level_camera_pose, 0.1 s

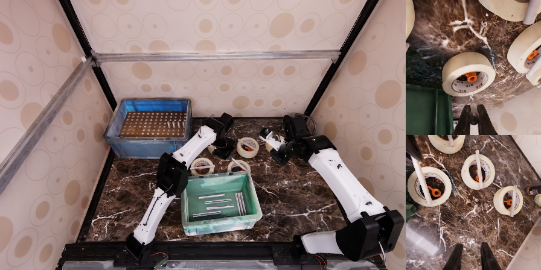R 299 669 462, -10 86 49, 70 -29 66, 20. L 130 775 511, 45 89 -4, 61 -27 74, 11. Camera 886, 0 77 64, 100 0 0
R575667366490586549570471566020 L532694378545589496561473574011

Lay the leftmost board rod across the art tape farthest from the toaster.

R575667366490586549570471565020 L533700377545589496561473574007
